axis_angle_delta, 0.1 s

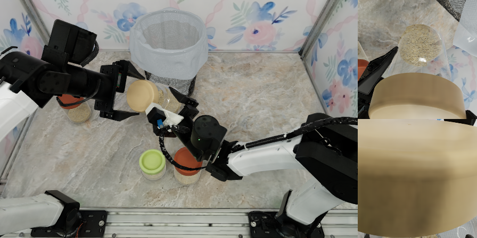R 279 42 213, 81 58 4, 41 -63 66, 83. L 248 104 278, 35 -65 -68, 81 -15 56, 87. Camera -121 -1 714, 56 0 -83, 1 -100 0

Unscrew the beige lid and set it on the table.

right gripper: 6.7
left position: -0.1 2.2 0.0; rotation: -0.65 0.58 -0.50 0.8; gripper: 7.1
